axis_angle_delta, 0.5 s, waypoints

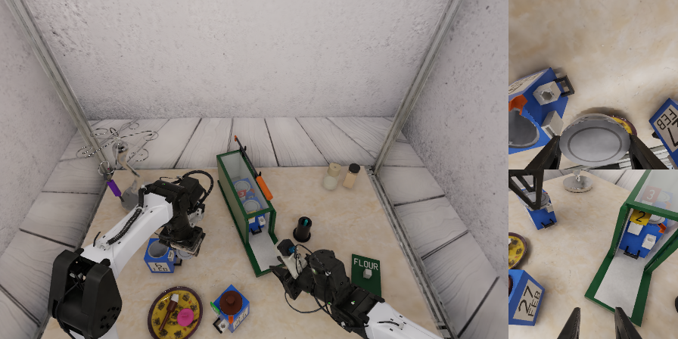R 252 -86 146, 61 63 -48, 72 -69 2, 32. L 313 175 131, -2 0 -100, -36 -93 1, 59. Camera -75 5 863, 69 -4 -72, -4 -100 2

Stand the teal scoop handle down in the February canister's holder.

right position: 11.6 -10.4 0.5; rotation: 0.27 -0.37 -0.89 28.9; gripper: 3.1
left position: 1.6 10.6 1.4; rotation: -0.03 -0.07 1.00 17.5; gripper: 1.8
